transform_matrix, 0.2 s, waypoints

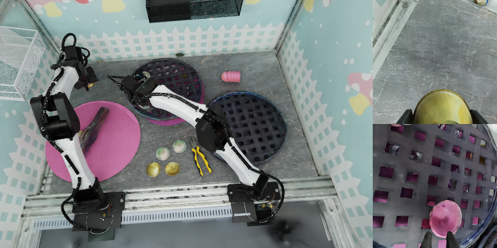R 394 47 129, 59 -18 -79, 29 -86 41, 16. L 544 400 86, 46 22 -86, 44 -90 0, 57. Camera -139 -50 899, 46 -1 -89, -6 -100 -2
right matrix: 0.754 0.288 0.590 0.394 0.470 -0.864 -0.180 0.047 0.458 0.414 -0.787 0.129; gripper: 0.016
left matrix: 0.773 0.440 0.458 0.544 0.380 -0.898 0.220 0.400 0.508 0.004 -0.861 0.086; gripper: 0.057

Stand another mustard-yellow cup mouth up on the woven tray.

right matrix: 0.743 0.309 0.594 0.393 0.325 -0.942 0.083 0.080 0.585 0.132 -0.800 0.140; gripper: 0.030
left matrix: 0.770 0.503 0.394 0.529 0.558 -0.830 -0.031 0.345 0.311 0.243 -0.919 0.093; gripper: 0.045
